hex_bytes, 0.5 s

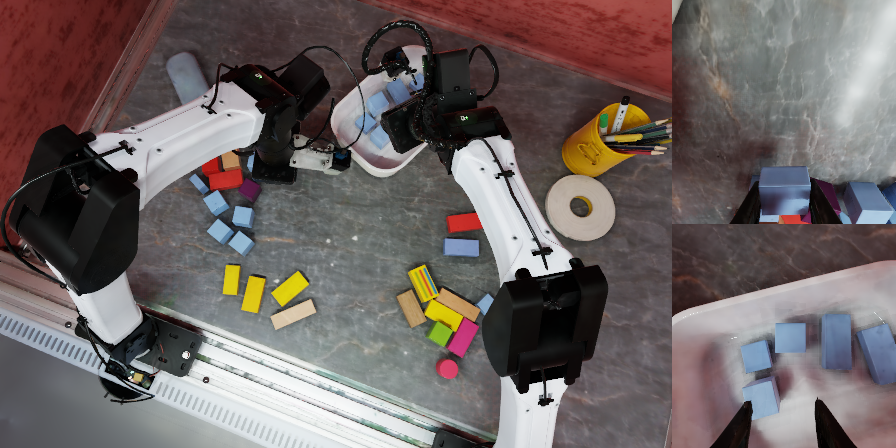R 115 711 352, -29 83 48, 86 1 51, 41. L -83 732 265, 0 100 0, -11 0 -99, 29. Camera 786, 1 97 22, 100 -1 0

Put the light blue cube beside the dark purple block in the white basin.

6727DC62D82F7BA7BA8BA8EB76974683C8746C9CB2
